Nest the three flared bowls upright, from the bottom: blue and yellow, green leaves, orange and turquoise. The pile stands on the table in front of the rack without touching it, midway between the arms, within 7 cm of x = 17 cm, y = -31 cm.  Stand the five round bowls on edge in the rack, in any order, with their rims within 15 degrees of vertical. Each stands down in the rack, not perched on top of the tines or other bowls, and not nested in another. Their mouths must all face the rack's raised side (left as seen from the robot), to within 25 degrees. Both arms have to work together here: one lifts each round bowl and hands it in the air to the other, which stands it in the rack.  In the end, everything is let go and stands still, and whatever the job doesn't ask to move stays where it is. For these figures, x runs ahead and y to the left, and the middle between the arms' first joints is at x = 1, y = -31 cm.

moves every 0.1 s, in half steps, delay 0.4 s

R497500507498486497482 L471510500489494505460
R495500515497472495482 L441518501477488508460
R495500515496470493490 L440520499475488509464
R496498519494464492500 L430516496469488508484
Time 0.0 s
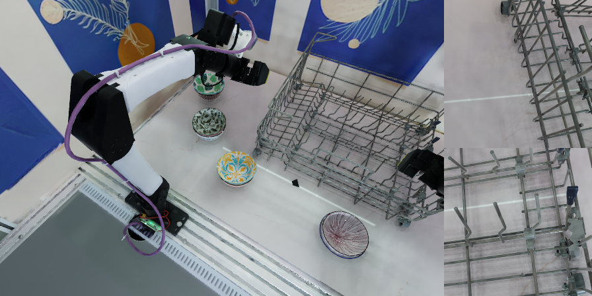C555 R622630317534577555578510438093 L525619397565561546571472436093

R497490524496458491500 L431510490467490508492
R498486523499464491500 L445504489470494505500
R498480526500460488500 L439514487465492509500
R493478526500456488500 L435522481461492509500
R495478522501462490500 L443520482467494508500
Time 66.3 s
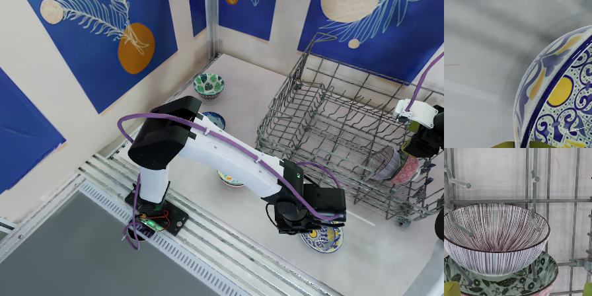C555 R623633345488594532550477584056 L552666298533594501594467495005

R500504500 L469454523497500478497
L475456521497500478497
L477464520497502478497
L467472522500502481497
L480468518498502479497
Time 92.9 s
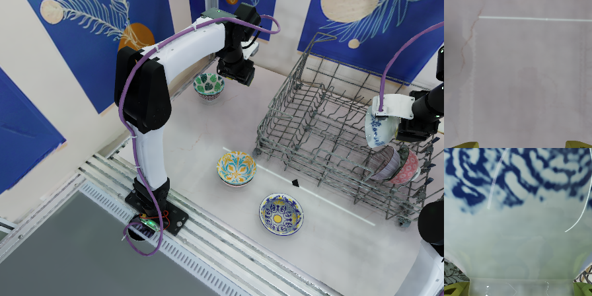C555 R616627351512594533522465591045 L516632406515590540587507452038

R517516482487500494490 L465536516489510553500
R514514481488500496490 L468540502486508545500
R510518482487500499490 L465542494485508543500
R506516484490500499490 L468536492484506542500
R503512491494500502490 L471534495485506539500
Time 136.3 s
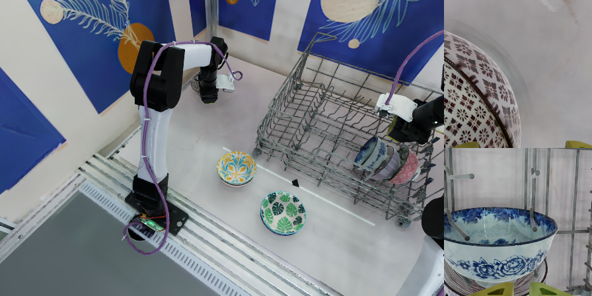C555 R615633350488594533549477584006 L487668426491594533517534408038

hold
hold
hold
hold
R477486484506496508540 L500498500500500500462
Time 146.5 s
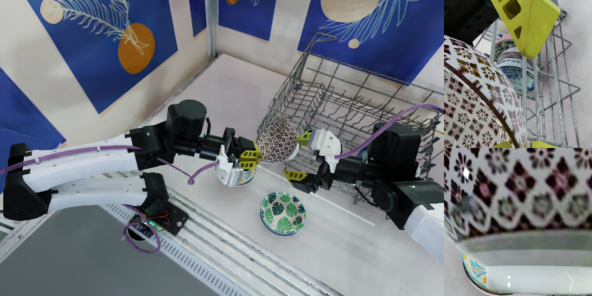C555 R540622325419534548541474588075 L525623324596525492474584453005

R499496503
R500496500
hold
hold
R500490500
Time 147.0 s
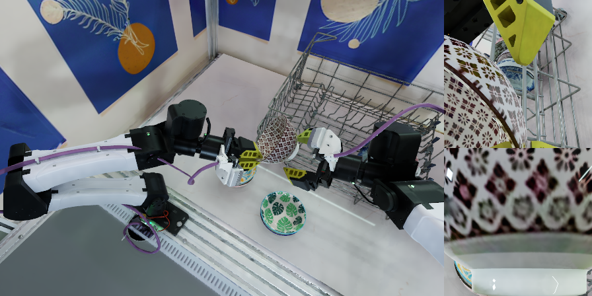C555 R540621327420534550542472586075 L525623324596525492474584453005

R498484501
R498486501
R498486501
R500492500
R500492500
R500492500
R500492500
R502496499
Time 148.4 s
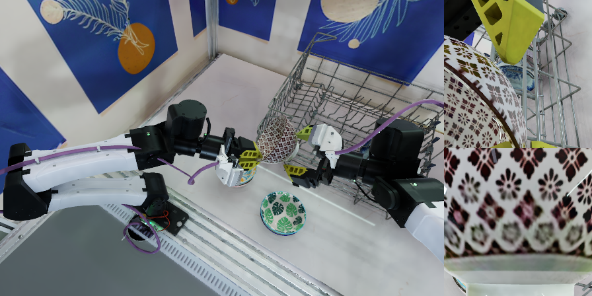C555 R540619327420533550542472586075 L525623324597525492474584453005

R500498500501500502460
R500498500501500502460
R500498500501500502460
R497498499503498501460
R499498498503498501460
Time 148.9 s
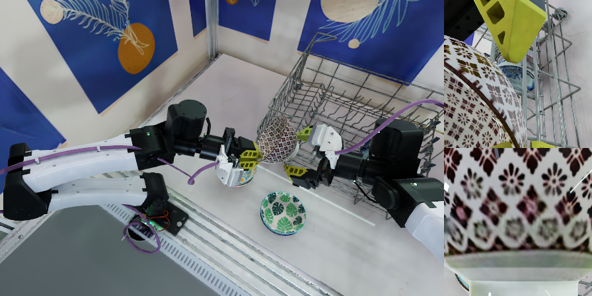C555 R540619327420534550542472586066 L525623324597525492474584453005

R499498498501498502460
L500500500500500500520
L500500500500500500520
L500502500500500500515
R499496498 L500514500
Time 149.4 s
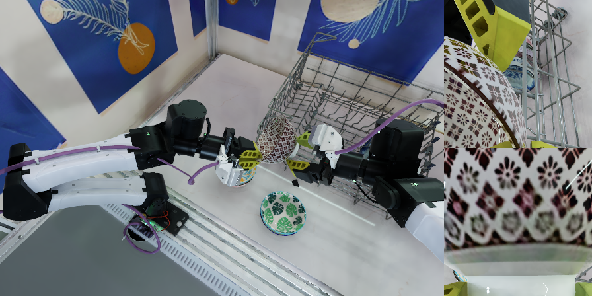C555 R540620327421534551543473586048 L525623324596525492474584453005

R499498498 L500518500
R499496498 L500518500
R499498498 L469510501
L440502504
L416498503499502506500
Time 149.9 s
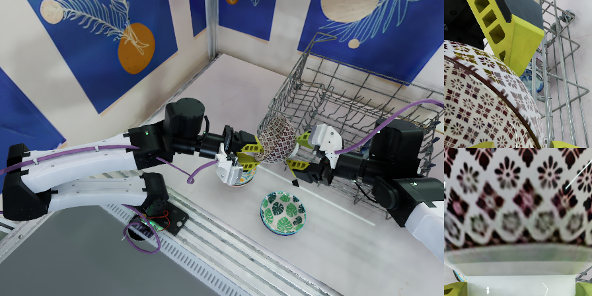C555 R540620327421534551543473586048 L525620324597523492476586454023

L430514496498496523515
R502504499 L452534481495492539515
R528498510497502488490 L471558474490492550508
R555490519493506478490 L472572490492482553500
R578478528491508472490 L472574509493474555500
R568474523496506476490 L477564515494476545500
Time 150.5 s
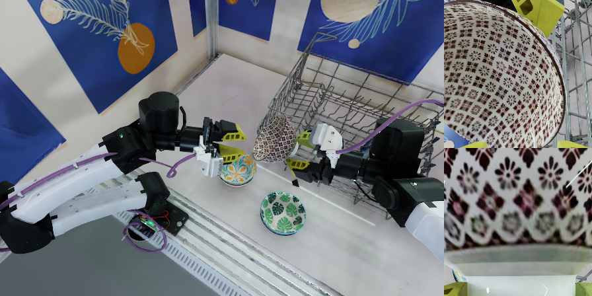C555 R540619327420533550542472586048 L515614327598519499483588455034

R566482516494504473490 L476560518495474544500
R569494514489504469490 L474560515495472544500
R582494523486506464490 L471554507495474544500
R570496516490508471490 L474546512497476535500
R568502513487508470490 L472548519499472539500
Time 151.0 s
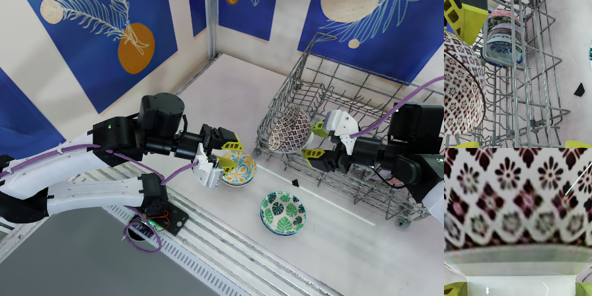C555 R549615332425542551542471586048 L512618322593538502468582453038

R568506513484506468490 L471548517499472542500
R581500525484508465490 L469546511500472543500
R596506525484510461490 L466548513499470546500
R598514514481510460490 L461550516502468547500
R591518507479508461490 L460546519504468546500
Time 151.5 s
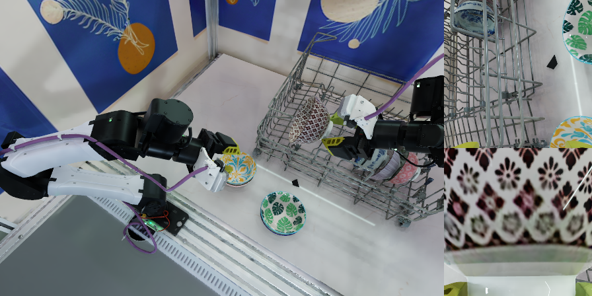C555 R562613337434555551540469586048 L510622321585552509460575448038

R591526500477508462490 L456546517505468547500
R594532493476508460490 L453544516505468547500
R588534488477508462490 L453542516505470544500
R590536488478510459490 L452540517506472546500
R594536491478510459490 L449540517506472546500
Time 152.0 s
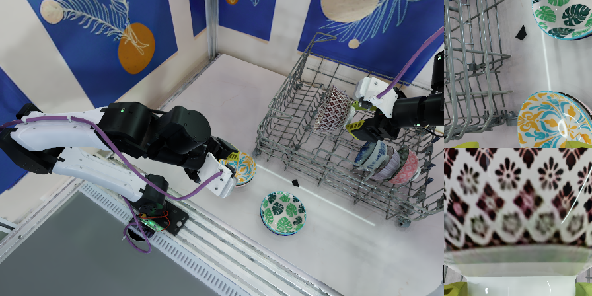C555 R578612346451570551539465585048 L508627320571569517452565441038

R590532491479510461490 L449534514506474546500
R595534495480510458490 L447536514506474549500
R593536492477510458490 L444534513507474551500
R578530492479508461490 L444530513508476545500
R553530494479502457490 L448524512509484535500
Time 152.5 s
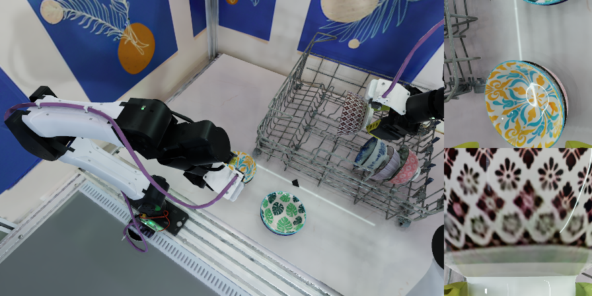C555 R594617349470583547535464586048 L505631320552582525449553433038

R530532495480498451490 L452516515509490528500
R517530501479494447490 L456508517509494521500
R503528505481492450490 L461506516510496519500
R504528509482492454490 L464506514510498519500
R516520502487496466490 L465506516509500518500
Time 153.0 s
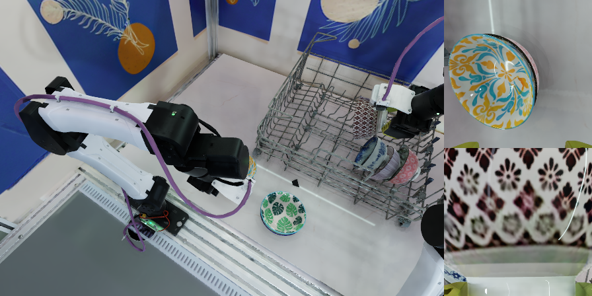C555 R607622352490590542531463588048 L503636319533590529448543426038

R524510501490500466490 L468506514509500518500
R524506501492500467490 L474506512507500514500
R518508505493498464490 L479504509506500513500
R511512509491496465490 L487502506503500508500
R511516509491496468490 L492502503
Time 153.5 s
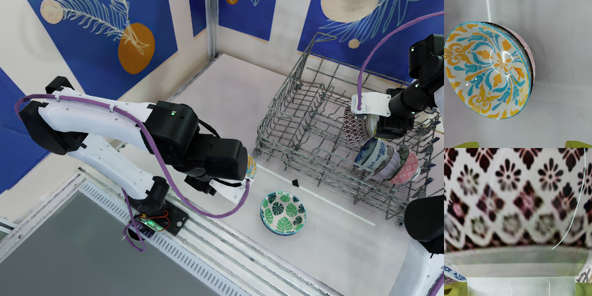C555 R605627354507594534518465592048 L501636320530590531449542426038

R515514505491498472490
R520510501493502478490
R521506498495502482490
R519506497495502484490
R517506496495502484490
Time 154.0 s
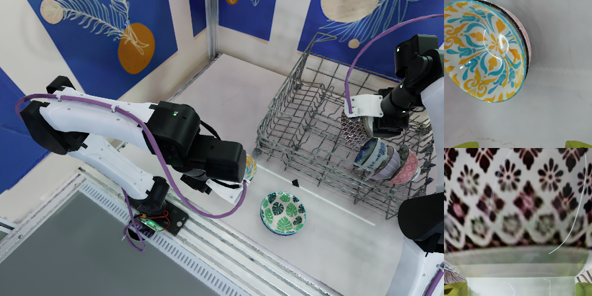C555 R605628356517593533511465593048 L498637321524591534446541427038

R516506495493502486490
R514506496494502487490
R509506496494502492490
R507502496497500495490
R504498495
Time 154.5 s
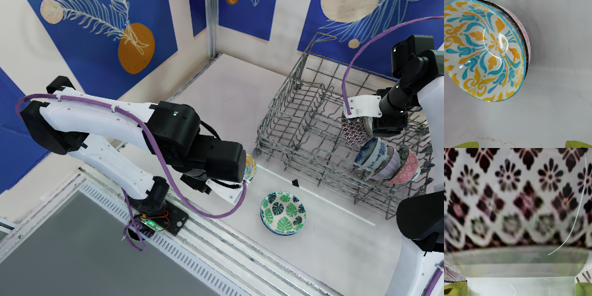C555 R606628356521592533509465593048 L498637321524591534446541427038

R501496494
R499496496
R498496497
R498496497
R498496497
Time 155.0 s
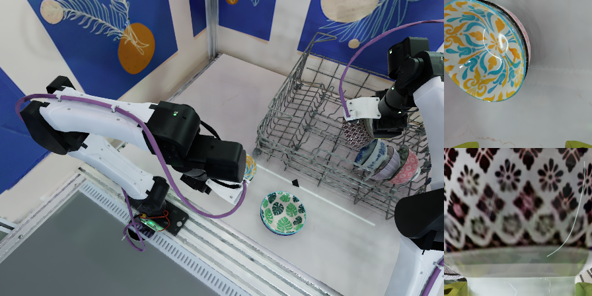C555 R608629356526592531508467594048 L498637321524591534446541427038

R498496497
R498496497
R498496497
R499496498
R499496498
R499496498
R500506500498506501490 L512518504497486499500
R502518499498512504490 L523536509494470499500
R502528499496516505490 L534552511493458497500
R501538502494518506490 L544560512491450497500
R501550502492518506490 L550562507490448492500
R502560503487518506490 L553562508489446491500
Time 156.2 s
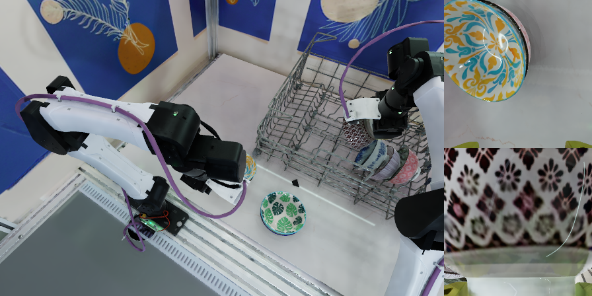C555 R608630355526592530508467594048 L498637322523591534447541426038

R503566501484518505490 L548558507490450488500
R503566501484518505490 L546558508490452488500
R504554499489516505490 L539556508491460489500
R506544498492516506490 L534554509492466491500
R508544497492516506490 L526550507493476493500
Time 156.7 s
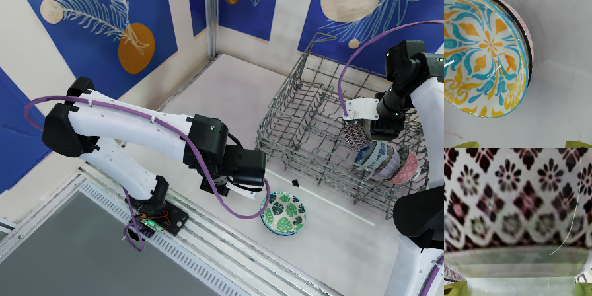C555 R608633355525593526516469594048 L504648325512592537470538413038

R508552497489518505490 L520546508494484494500
R508550497489516505490 L515534505495490496500
R508550494487514506490 L513532506496492498500
R508542494490514507490 L512530504497494499500
R509534496493514507490 L508534504
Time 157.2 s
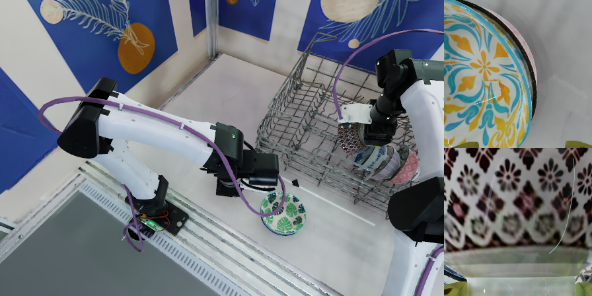C555 R607639355524595520523474594048 L509657327508593535490536407038

R508528497494512506490 L507528503
R507530496496510512490 L506520501
R508532494498512518490 L504516499
R510536493498512523490 L503514501
R513536491498514523490 L502514499
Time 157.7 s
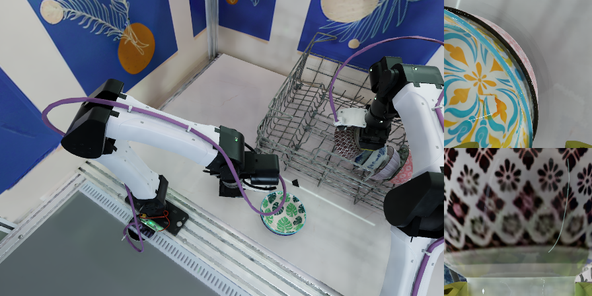C555 R607645355524596515528478594048 L511661328508593535493535407038

R509528496499512517490 L500514500
R504516499503508512490 L500514500
R501510502504506509490 L500508500
R500508500503506508490
R502498496502506506490
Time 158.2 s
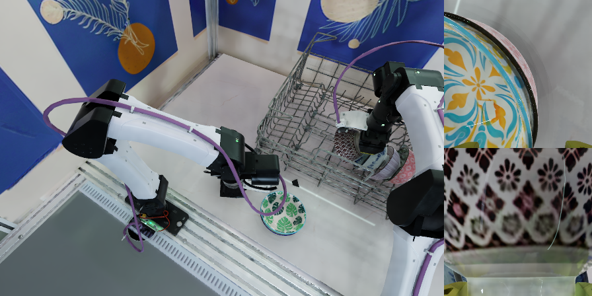C555 R608649354517598512533482593048 L511662329508593535494535407038

R504498492501506504490
R504498492501506504490
R504498492
R504494492
R503492493
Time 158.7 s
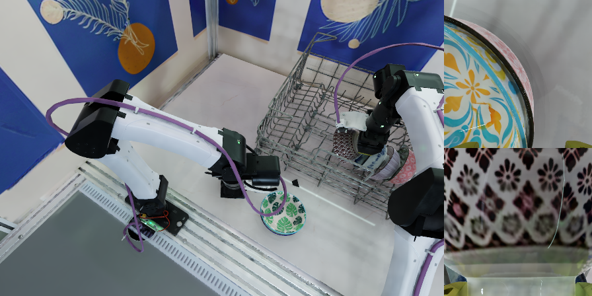C555 R608651355515598514534482592048 L511663329507594534494534406038

R503492493
R503492493
R501492494
R501494494
R501496497
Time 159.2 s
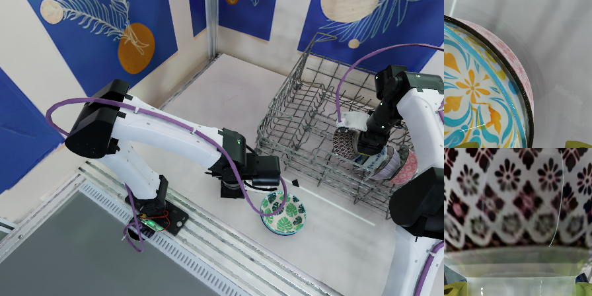C555 R608652355513598514537482591048 L511663328507594534494534406038

hold
hold
hold
R498500501500498500514 L500500500500500500462
R498498501500498500510 L500500500500500500462
R498498501500498500509 L500500500500500500484
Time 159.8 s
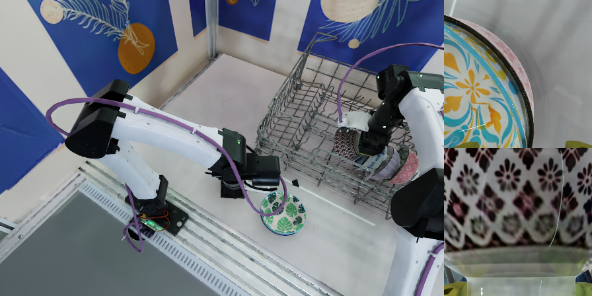C555 R608651354513598514537482591048 L511663328507594534494534406038

R498502501
R499506503
R499508503
R497484499503500501500
R493460497509500499500
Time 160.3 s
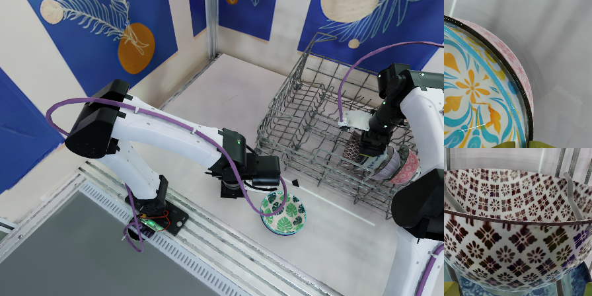C555 R608650354513598514537482591058 L511663329507594534494534406004

R495462496508500497500
R492450498514500503500
R490448499514502507500
R489462502511502509500
R487466506514504517500
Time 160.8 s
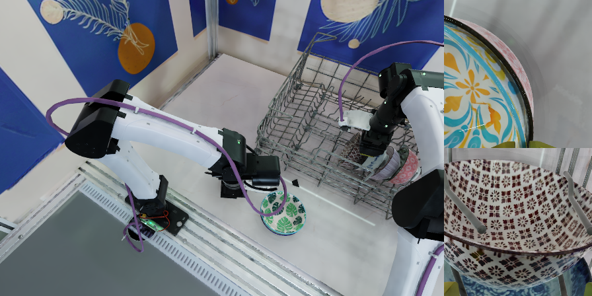C555 R608648354513598515537481591058 L511663329507594534494534406004

R488472510515506523500
R488472510515506526500
R491474511514506522500
R486474512514506522500
R483478511515506523500
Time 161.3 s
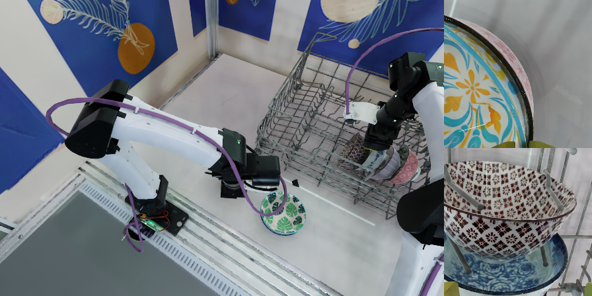C555 R607640354510597522538476589058 L511663329507594534494534406004

R483476514517506525500
R485474514518506527500
R487482516515506523500
R488492518512504518500
R489498517509502513500
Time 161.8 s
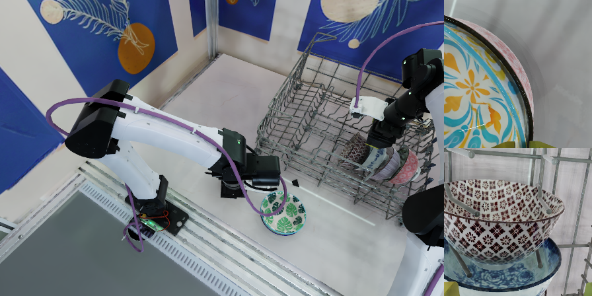C555 R606637354500596527543475587058 L511663329507594534494534406004

R490500518508502509500
R494500516507502507500
R495500515506502506500
R497500514506502506500
R499500510
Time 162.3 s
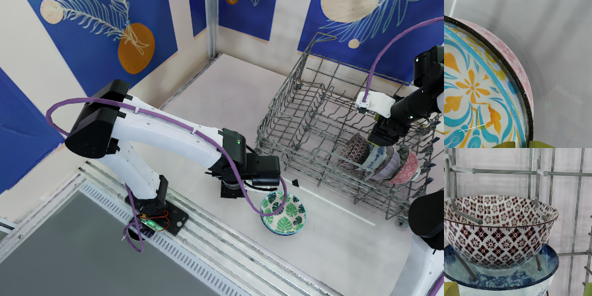C555 R605634354493595532547475585058 L511663329507594534494534406004

R500500507
hold
hold
hold
L500472500
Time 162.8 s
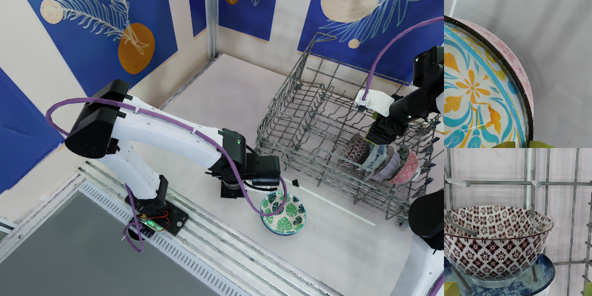C555 R605634356490593534549475584058 L511663329507594534494534406004

L500446500
L502402499
L503368501
L506380480504510499498
L503410457508518504498
L499440441511522509498
L514454438512524511498
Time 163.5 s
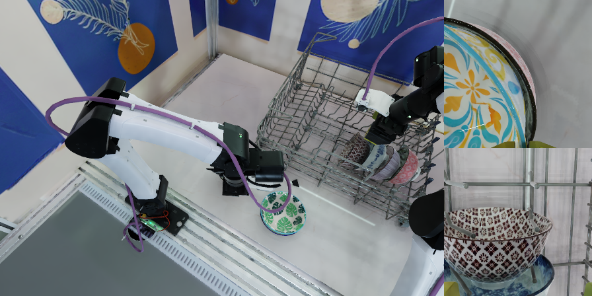C555 R604634356490593534549475583058 L513656328508594532494533406004

L530458444513524506498
R501504497 L541458449514524503498
R499504498 L528464470514518500498
R501504497 L532468469514520500498
R501504497 L535472465517524501498
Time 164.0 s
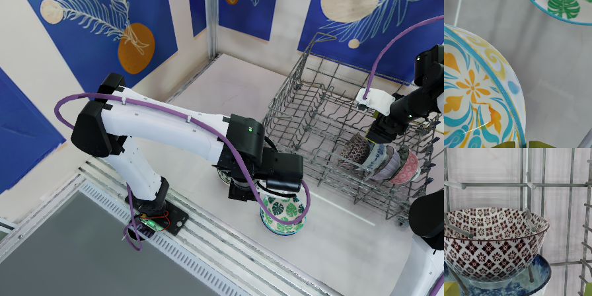C555 R605634357490593535549474583058 L519643316511595530482532407004

R501504497 L549472451517530501498
R501504497 L537476466516524499498
R501504497 L535486470516524499498
R499504498 L537496469516526499498
R499504498 L543498464516526499498
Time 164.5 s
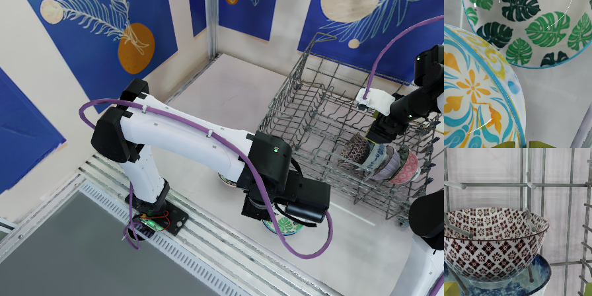C555 R605634357490593535549474583058 L527641305514594530469533411004

R499504498 L532514476514522496498
L522524493512514492498
L515532505511510491498
L512536507509508492498
L515520505508506490498
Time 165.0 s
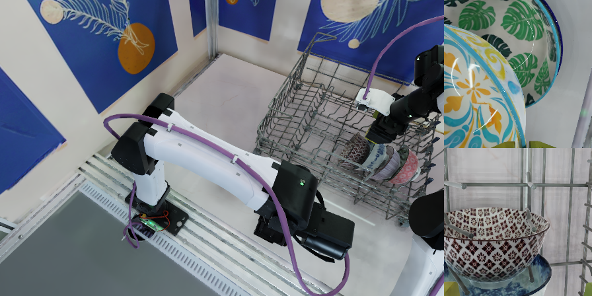C555 R605634356490593535549474583058 L534644295515594532457535417004

L518514502507506488498
L518512505508506490498
L513516506509506492498
L512510507509506492498
L512508507510506493498
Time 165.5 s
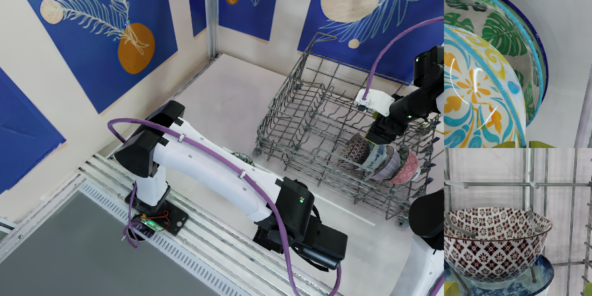C555 R604634356490593534549475583058 L534653295515594532454535418004

L512508507510506493498
L512510507510506493498
L510512508510506493498
L510512508510506493498
L507506507509506496498
